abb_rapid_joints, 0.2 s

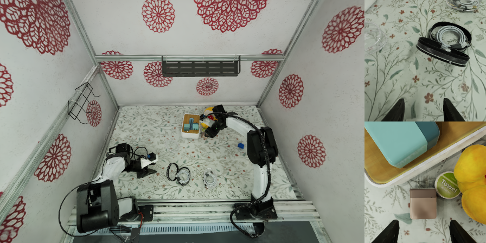R joints 17 122 93 -42 -14 -31, 450 -123 64, 26 32 -91, 78 -62 0, 57. L joints 9 73 34 -46 47 82, 204 214 83, 19 -72 -67, -97 -25 0, 44. Camera -134 62 879, 64 -1 -77, -2 -100 0
T_ROB_R: MoveAbsJ [17.3,121.9,93.4,-42.4,-14.2,-31.2], vmax, fine, tool0;
T_ROB_R: g_MoveTo 57.3;
T_ROB_L: MoveAbsJ [9.5,73.1,34.1,-46.4,47.4,81.9], vmax, fine, tool0;
T_ROB_L: g_MoveTo 44.1;

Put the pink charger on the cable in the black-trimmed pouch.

T_ROB_R: MoveAbsJ [18.3,125.5,92.1,-37.5,-14.1,-30.8], vmax, fine, tool0;
T_ROB_R: g_MoveTo 57.1;
T_ROB_L: g_MoveTo 44.2;
